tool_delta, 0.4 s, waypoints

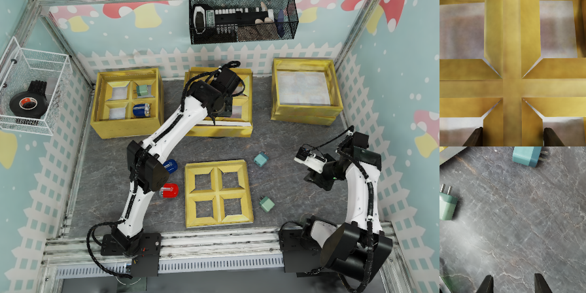R 302 841 321, -36 90 23, 51 -1 86, 28. L -8 777 548, 5 87 49, 100 -2 -7, 46. Camera 979, 0 89 45, 100 0 0

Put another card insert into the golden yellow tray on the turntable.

R500500500500500500501 L504493524505502498497
